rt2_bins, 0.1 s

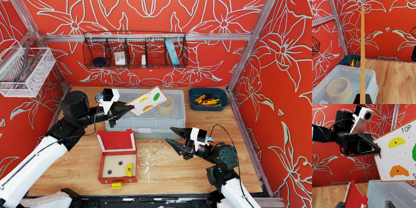R 181 -108 333, 34 90 28, 92 -38 12, 40. L 275 43 382, 36 -93 -8, -93 -35 -14, 4. Camera -132 -56 877, 64 1 -76, 0 -100 -1

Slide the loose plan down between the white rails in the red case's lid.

0 128 127 126 118 118 128 135 125 131 124 139 120 123 255
